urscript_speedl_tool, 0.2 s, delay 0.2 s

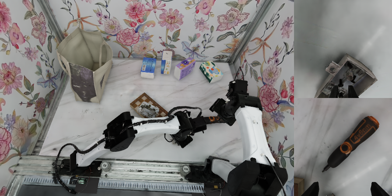R 347 700 375, 8 94 34, 74 17 -64, 68. L 171 832 296, 12 99 10, 58 1 -82, 14. Camera 859, 0 83 55, 100 0 0

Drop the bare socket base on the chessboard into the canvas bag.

speedl(in_tool([0.000, 0.000, 0.000, 0.00, 0.00, 0.00]), a=5) # right
rq_move(71) # right
speedl(in_tool([-0.038, -0.152, -0.085, -0.04, -0.10, 1.17]), a=5) # left
rq_move(203) # left
